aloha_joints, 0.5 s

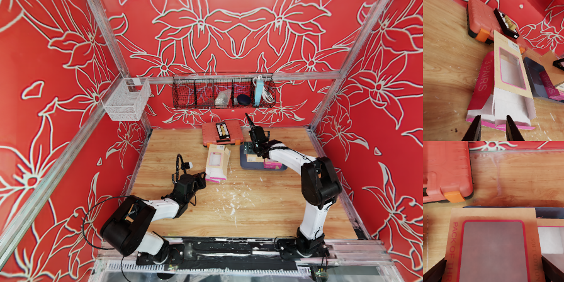R joints 22 108 79 -24 19 20, 472 -179 118, 66 -7 -75, -10 -100 1, 90. L joints -31 83 21 40 -6 -39, 330 122 95, 84 -39 -39, -12 -82 56, 26. Camera -135 55 868, 67 1 -74, -3 -100 -4
[-0.548, 1.455, 0.362, 0.691, -0.110, -0.686, 0.28, 0.377, 1.881, 1.377, -0.418, 0.326, 0.356, 0.97]

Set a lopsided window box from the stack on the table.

[-0.563, 1.726, 0.459, 0.853, -0.119, -0.696, 0.29, 0.372, 1.945, 1.327, -0.303, 0.326, 0.374, 0.93]
